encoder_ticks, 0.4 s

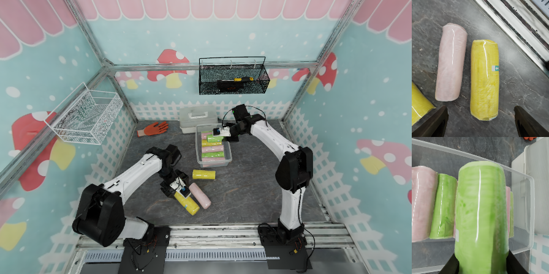R joints 22 120 110 -51 -24 -77, 453 -55 161, 26 53 -80, 91 13 38, 39. L joints -22 86 60 -73 24 114, 173 161 102, -28 -34 -90, -73 68 -2, 76. Camera -53 41 797, 62 0 -78, 0 -100 0
2295,3414,3297,1464,1775,1172,39,1793,3024,2733,1216,2323,3345,76

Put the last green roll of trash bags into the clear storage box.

2311,3626,3600,1504,1833,1204,0,1796,3021,2725,1204,2309,3352,77
